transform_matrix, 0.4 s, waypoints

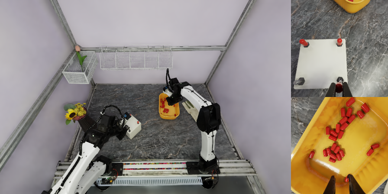R 429 -143 107, 17 13 -98, 52 -85 -2, 21. L 200 173 173, 47 -50 -73, -73 -69 0, 8. Camera -124 60 877, 63 -1 -78, -2 -100 0
right matrix: 0.837 0.520 0.173 0.429 0.503 -0.854 0.133 -0.143 0.217 -0.024 -0.976 0.107; gripper: 0.021
left matrix: 0.498 -0.726 0.474 0.200 -0.527 -0.688 -0.499 0.173 0.688 -0.001 -0.726 0.173; gripper: 0.008

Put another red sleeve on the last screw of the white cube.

right matrix: 0.853 0.499 0.155 0.429 0.491 -0.866 0.093 -0.154 0.180 -0.003 -0.984 0.096
left matrix: 0.499 -0.726 0.474 0.200 -0.527 -0.688 -0.499 0.174 0.688 -0.001 -0.726 0.173; gripper: 0.003
